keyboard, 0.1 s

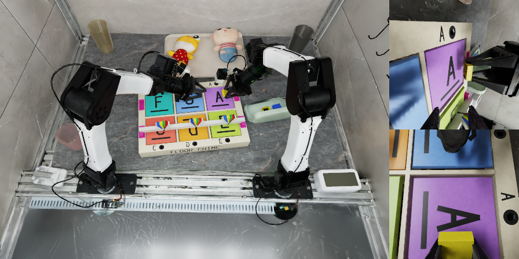R 135 766 556, -59 81 -5, -11 -2 99, 30. L 28 744 541, 86 51 11, 50 -86 6, 27. Camera 840, 0 89 45, 100 -1 0

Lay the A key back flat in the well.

R> f2 x30 L> d1 f1
